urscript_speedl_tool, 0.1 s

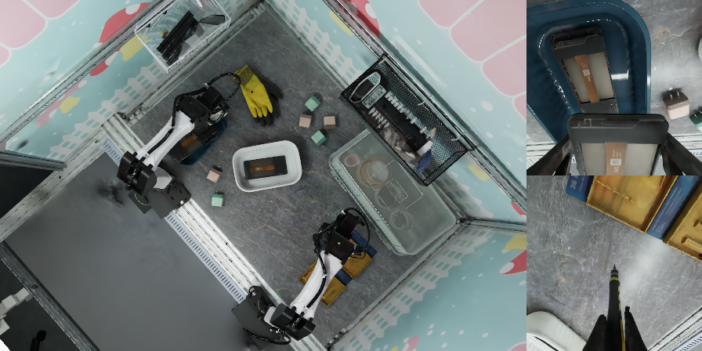R 206 1365 -138, -2 100 -2, -32 -2 -95, 15. L -212 1378 228, -5 99 -10, 63 -5 -78, 73. Camera 1517, 0 100 5, 100 0 0

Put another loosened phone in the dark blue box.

speedl(in_tool([0.000, 0.000, 0.000, 0.00, 0.00, 0.00]), a=5) # right
rq_move(255) # right
speedl(in_tool([0.033, -0.112, 0.031, 0.00, -0.03, -0.62]), a=5) # left
rq_move(171) # left
